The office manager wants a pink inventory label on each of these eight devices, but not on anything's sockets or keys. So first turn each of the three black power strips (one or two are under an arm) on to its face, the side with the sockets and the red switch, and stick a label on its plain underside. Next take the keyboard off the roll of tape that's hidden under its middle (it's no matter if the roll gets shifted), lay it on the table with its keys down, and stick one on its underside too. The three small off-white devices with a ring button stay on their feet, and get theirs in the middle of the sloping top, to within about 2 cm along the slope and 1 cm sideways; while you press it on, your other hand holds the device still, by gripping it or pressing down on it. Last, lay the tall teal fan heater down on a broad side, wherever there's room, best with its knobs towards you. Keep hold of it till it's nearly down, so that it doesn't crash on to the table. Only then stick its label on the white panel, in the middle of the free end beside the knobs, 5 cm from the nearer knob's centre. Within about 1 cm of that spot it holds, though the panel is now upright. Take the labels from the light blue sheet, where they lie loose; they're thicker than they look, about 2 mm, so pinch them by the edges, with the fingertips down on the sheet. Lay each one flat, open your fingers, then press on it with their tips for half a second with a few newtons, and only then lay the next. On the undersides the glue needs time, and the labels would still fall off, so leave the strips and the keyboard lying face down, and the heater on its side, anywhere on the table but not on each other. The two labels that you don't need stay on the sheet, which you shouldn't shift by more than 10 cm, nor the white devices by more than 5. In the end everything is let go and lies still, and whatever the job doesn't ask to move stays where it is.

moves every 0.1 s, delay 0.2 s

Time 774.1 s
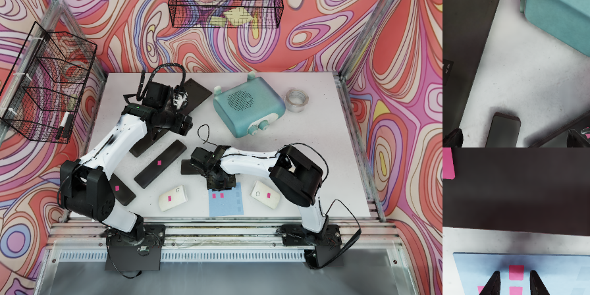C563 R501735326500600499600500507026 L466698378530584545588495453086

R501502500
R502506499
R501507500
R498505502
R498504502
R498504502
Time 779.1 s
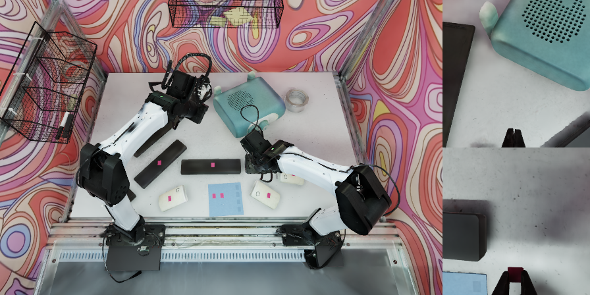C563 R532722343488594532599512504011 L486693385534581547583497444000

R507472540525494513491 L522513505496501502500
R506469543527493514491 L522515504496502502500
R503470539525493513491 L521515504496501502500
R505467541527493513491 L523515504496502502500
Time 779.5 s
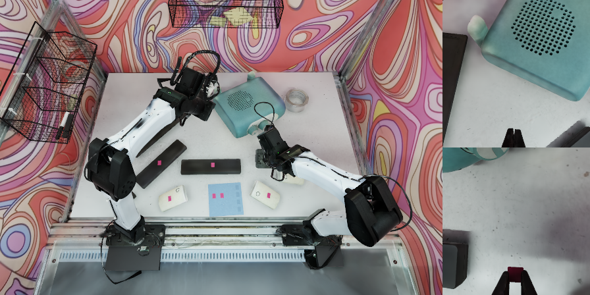C563 R541722352483587547599516505011 L492692388535581547582498442000

R504464544529491513491 L524515504496502502500
R502464540528491513491 L521515504497501502500
R504463542530491513491 L523515504497502502500
R503463543532490513491 L526516505496502502500
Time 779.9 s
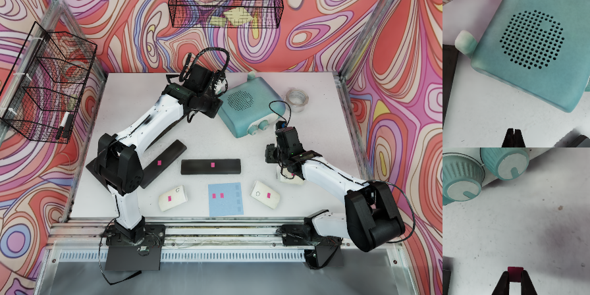C563 R549722360479577560597522507011 L498692390536581546580498440000

R502467542533489513491 L530515507496502502500
R501470540532489513491 L531517506496502503500
R495469535532488512491 L529520504496502503500
R493466533533488512491 L528522504496502503500
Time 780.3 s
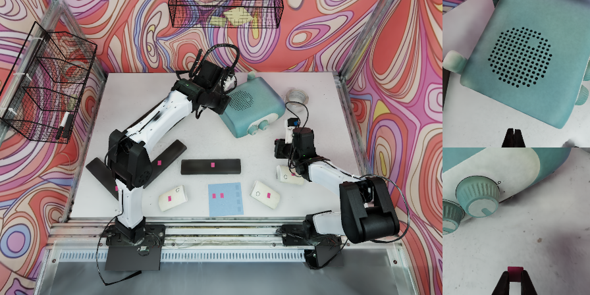C563 R556723368472564572595529511011 L506690393538580546578499437000

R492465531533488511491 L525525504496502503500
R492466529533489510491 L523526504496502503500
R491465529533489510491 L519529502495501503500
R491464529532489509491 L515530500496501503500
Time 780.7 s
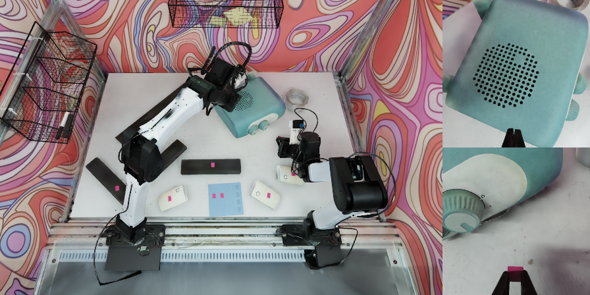C563 R559727374464550579592535519011 L514691395539580545576500435000

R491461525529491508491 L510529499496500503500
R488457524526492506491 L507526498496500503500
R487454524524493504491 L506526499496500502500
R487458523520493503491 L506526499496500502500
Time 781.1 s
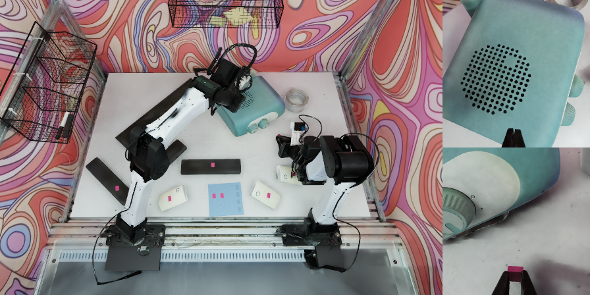C563 R560730379458537583588538527011 L517693396539581544575500434000

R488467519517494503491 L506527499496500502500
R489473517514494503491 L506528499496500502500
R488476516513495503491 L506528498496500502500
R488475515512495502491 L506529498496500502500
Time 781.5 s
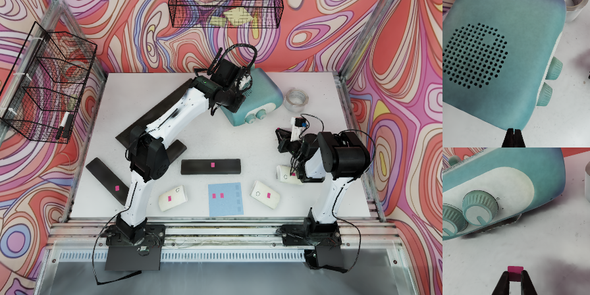C563 R559726384457527586587537532011 L517694396539581544575500434000

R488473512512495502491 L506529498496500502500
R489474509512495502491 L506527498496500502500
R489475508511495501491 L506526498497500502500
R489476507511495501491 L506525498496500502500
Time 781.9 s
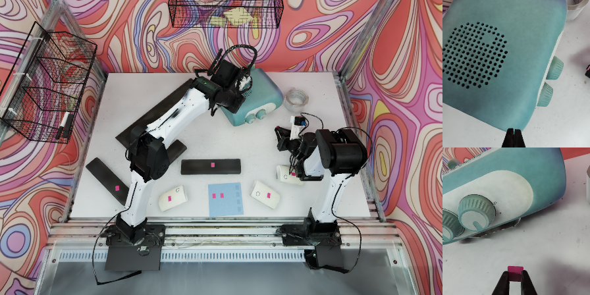C563 R559726386457525586587537533011 L518695396539581544575500434000

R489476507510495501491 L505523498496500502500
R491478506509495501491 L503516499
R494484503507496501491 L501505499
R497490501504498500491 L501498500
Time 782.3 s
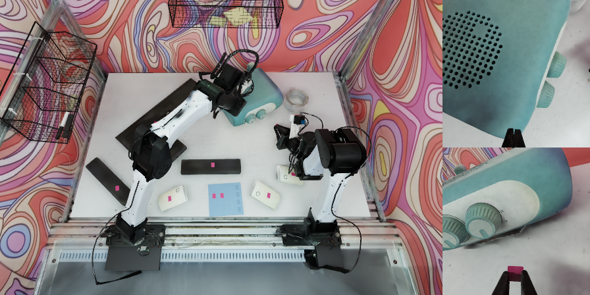C563 R557723387455521587586536536011 L519701396537583541575499434000

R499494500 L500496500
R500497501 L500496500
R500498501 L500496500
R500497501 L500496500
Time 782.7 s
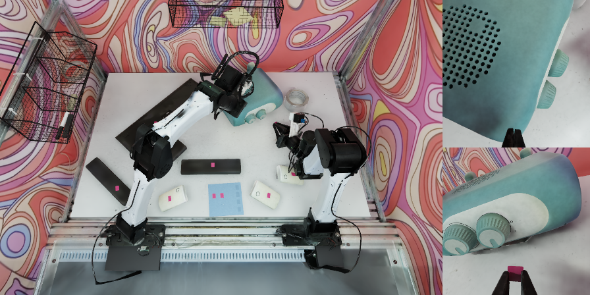C563 R556721388452517586585535540011 L519702396537583541575499434000

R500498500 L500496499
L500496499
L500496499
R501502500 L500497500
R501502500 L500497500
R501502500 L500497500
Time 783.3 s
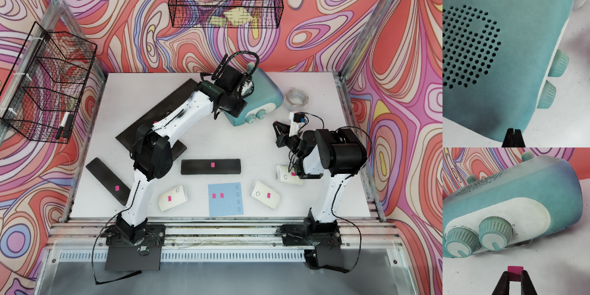C563 R556720388452516586585535540011 L519702396537583541575499434000

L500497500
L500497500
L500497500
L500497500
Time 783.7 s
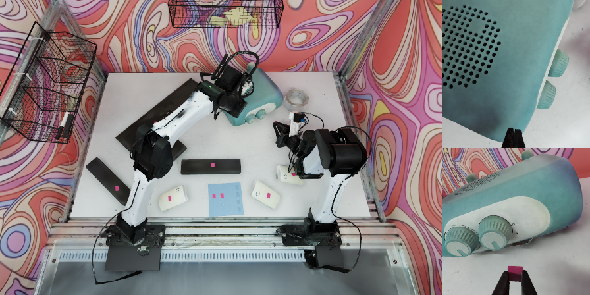C563 R556720388452517586585535540011 L519702396537583541575499434000

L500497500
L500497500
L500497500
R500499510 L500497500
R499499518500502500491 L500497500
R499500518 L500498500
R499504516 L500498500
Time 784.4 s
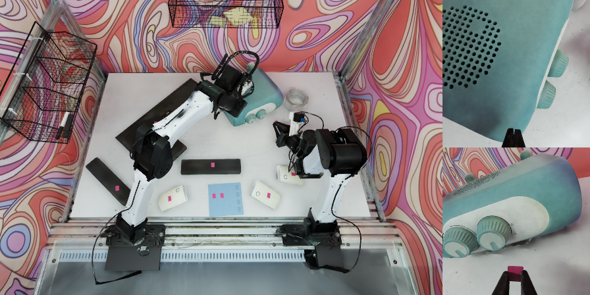C563 R556719389452517586585535540011 L519702396537583541575499434000

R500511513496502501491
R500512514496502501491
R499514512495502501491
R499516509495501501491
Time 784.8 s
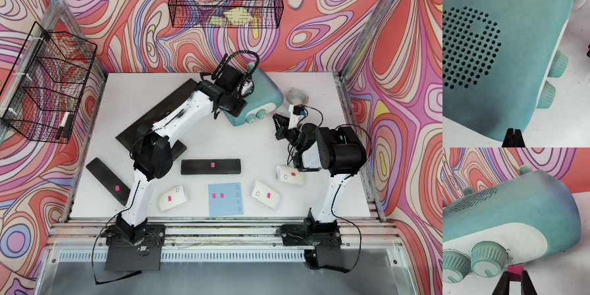C563 R556716395454513588586533540011 L519702396537583541575499434000

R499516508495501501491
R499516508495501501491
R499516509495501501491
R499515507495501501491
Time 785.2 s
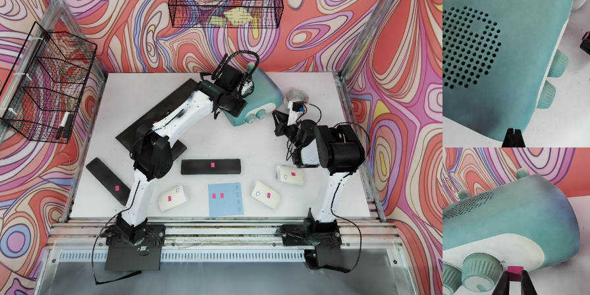C563 R556716399455513588586532539011 L519702396537583541575499434000

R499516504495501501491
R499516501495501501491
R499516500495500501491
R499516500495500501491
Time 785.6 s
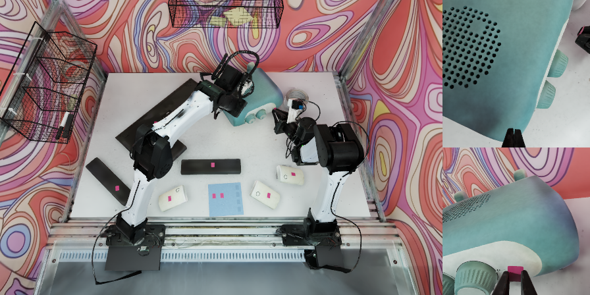C563 R556716401456514589587532538011 L519702396537583541575499434000

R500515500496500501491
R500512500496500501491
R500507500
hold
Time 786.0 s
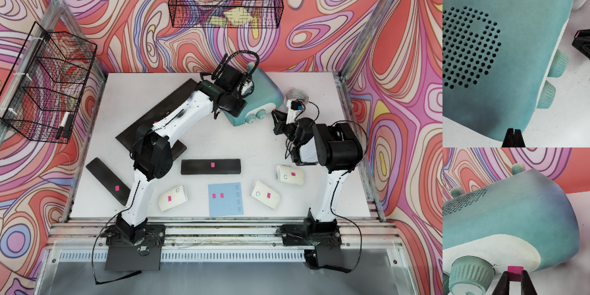C563 R556718401456516588587533537011 L519702396537583541575499434000

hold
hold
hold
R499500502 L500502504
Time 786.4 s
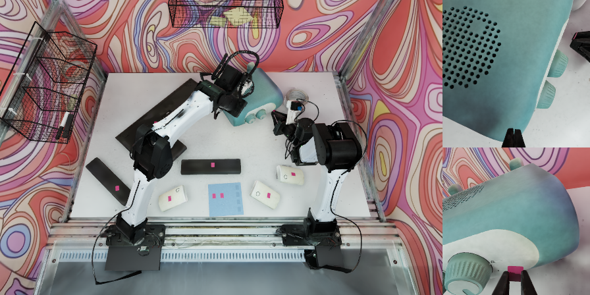C563 R556719401456517588586535537011 L519701396537583541575499434000

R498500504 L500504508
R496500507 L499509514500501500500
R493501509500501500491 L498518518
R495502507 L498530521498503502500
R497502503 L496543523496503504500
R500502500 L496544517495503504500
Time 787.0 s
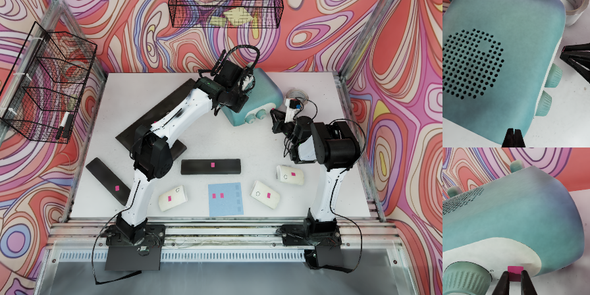C563 R554719404456516588586534537011 L520696399540580545575500434000

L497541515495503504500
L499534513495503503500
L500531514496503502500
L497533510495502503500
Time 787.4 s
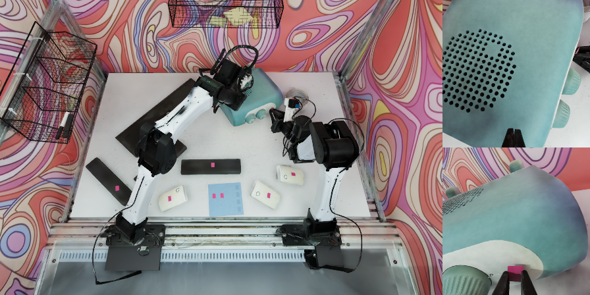C563 R554719404456517588587534536011 L520701404539581544574501433000

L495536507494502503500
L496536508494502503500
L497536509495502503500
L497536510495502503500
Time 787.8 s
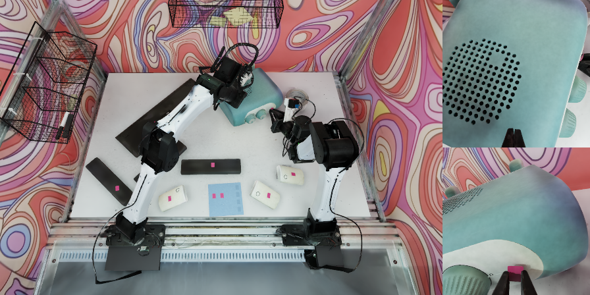C563 R554720404456517588587534536011 L520701407540580544573501432000

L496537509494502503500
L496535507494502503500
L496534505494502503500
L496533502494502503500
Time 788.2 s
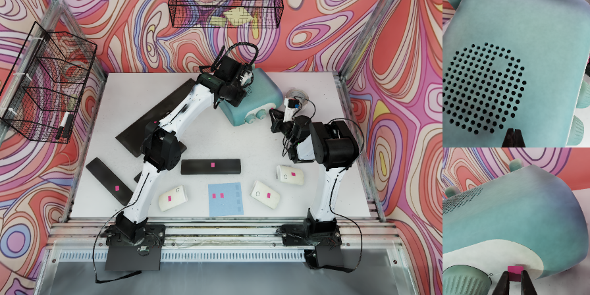C563 R554720404456517588587534536011 L521703409541580544573501431000

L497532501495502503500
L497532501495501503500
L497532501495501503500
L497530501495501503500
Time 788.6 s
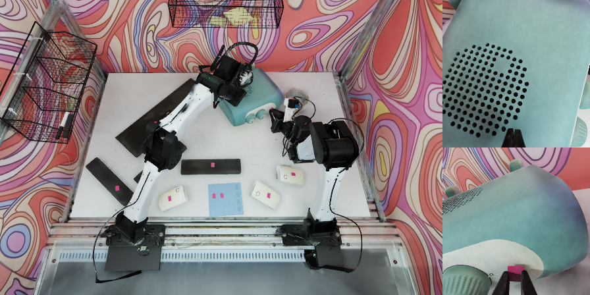C563 R554720404456517588587534536011 L520703410541580544572501431000

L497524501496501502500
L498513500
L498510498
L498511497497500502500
